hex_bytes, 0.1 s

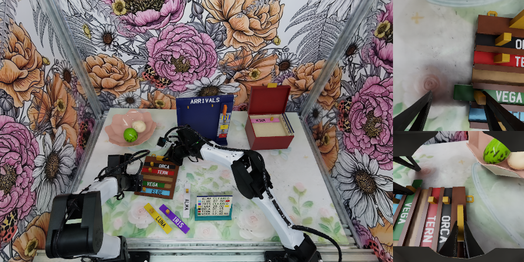R -129 853 559, -77 63 9, 12 1 99, 10. L -267 863 441, 3 88 47, 100 -1 -5, 82. Camera 887, 1 76 65, 100 -2 0

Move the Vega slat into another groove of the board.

8027FB802800800800FFF801777805810803809000
